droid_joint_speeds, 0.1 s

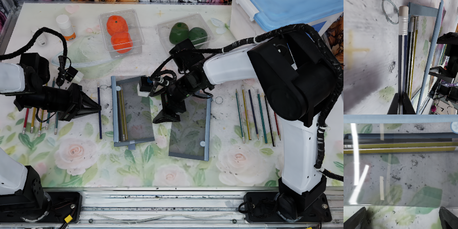R joints 36 119 66 -13 -39 -54, 287 28 14, -9 69 -72, 99 14 0, 90. L joints 5 99 40 -25 51 -8, 269 196 36, 14 -77 -62, 10 -62 78, 6. Camera -119 -8 704, 48 -2 -88, 0 -100 2

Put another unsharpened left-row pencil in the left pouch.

[0.00, 0.00, 0.00, 0.00, 0.00, 0.00, 0.05, -0.35, 0.14, -0.17, 0.67, -0.09, -0.46, 1.00]
